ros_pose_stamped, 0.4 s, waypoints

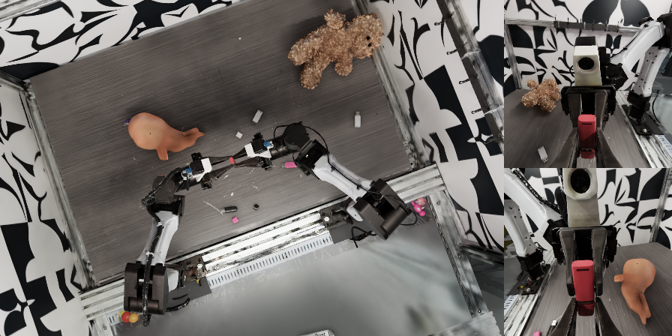R 261 -11 232, 3 100 -6, 99 -4 -10, 17. L 263 7 256, -1 -100 4, -100 2 6, 17. Camera 172 -28 1389, 5 -1 -100, -34 -94 0
right_pose: {position: {x: 0.2605, y: -0.0111, z: 0.2323}, orientation: {x: -0.547, y: -0.479, z: -0.470, w: 0.500}}
right_gripper: {position: 0.0166}
left_pose: {position: {x: 0.2626, y: 0.0072, z: 0.2558}, orientation: {x: 0.501, y: -0.478, z: 0.490, w: 0.529}}
left_gripper: {position: 0.0166}

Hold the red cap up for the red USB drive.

right_pose: {position: {x: 0.2560, y: -0.0094, z: 0.2518}, orientation: {x: -0.510, y: -0.495, z: -0.496, w: 0.499}}
right_gripper: {position: 0.0094}
left_pose: {position: {x: 0.2655, y: 0.0073, z: 0.2265}, orientation: {x: 0.547, y: -0.450, z: 0.437, w: 0.554}}
left_gripper: {position: 0.0101}
